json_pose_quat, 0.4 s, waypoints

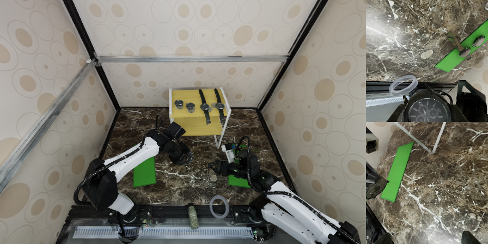R 202 -109 156, 45 73 -51, 41 -68 -61, 67. L 219 21 173, -3 -60 -80, 61 -65 46, 43. Camera -119 53 876, 64 0 -77, 0 -100 1
{"right": {"position": [0.202, -0.109, 0.156], "rotation": [0.391, -0.862, -0.097, -0.307], "gripper": 0.067}, "left": {"position": [0.219, 0.021, 0.173], "rotation": [0.295, 0.900, 0.299, -0.115], "gripper": 0.043}}

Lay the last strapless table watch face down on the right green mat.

{"right": {"position": [0.186, -0.052, 0.217], "rotation": [0.506, -0.727, -0.200, -0.418], "gripper": 0.068}, "left": {"position": [0.209, 0.036, 0.210], "rotation": [0.411, 0.818, 0.327, -0.235], "gripper": 0.038}}
